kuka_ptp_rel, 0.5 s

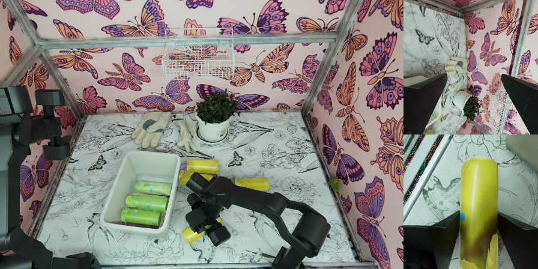R joints 49 95 57 -46 -17 -70, 154 -49 34, -16 26 -95, 87 50 -1, 48. L joints 10 80 106 -64 9 -82, 357 340 374, 78 -2 -62, 62 -3 78, 86. Camera -121 -52 883, 63 0 -77, -2 -100 -1

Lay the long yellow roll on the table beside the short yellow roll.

R: PTP_REL {A1 -2.87, A2 -2.73, A3 1.75, A4 -5.32, A5 0.01, A6 -2.86}
R: GRIP(37.2)
